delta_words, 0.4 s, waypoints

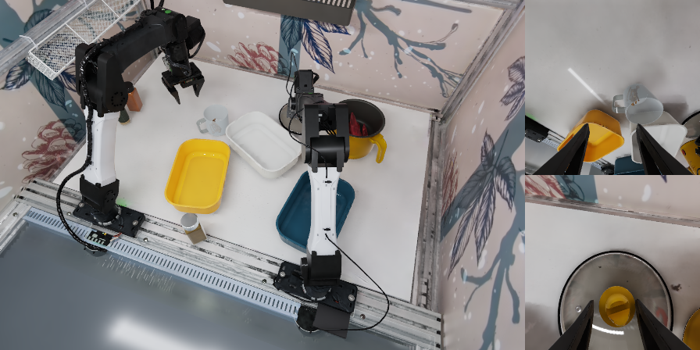R 142 802 814, 11 76 64, 99 -1 -16, 55. L -236 690 766, 0 100 -3, 84 2 54, 60. Camera 842, 0 83 56, 100 0 0

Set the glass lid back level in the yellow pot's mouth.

R away 2 tipaway 1 ccw 1 open 1 L right 0 open 1
